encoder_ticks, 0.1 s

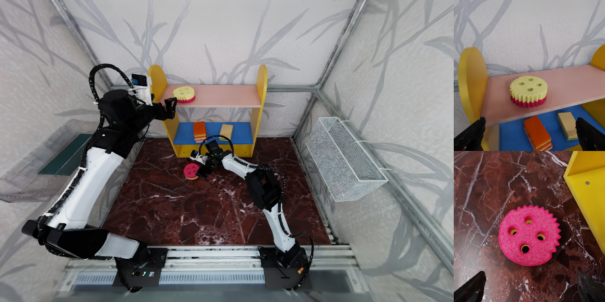R joints 36 131 103 -24 -26 -29, 420 92 82, 19 67 -72, 96 -27 0, 95. L joints -14 89 104 -18 1 -1, 464 184 494, 96 -26 -5, -26 -97 1, 95. Camera -50 -59 799, 64 0 -77, 0 -100 0
2461,3534,3217,1769,1755,1714,95,1891,3057,3228,1847,2059,2040,95

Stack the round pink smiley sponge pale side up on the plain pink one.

2463,3538,3218,1772,1755,1712,96,1891,3057,3228,1847,2059,2040,96
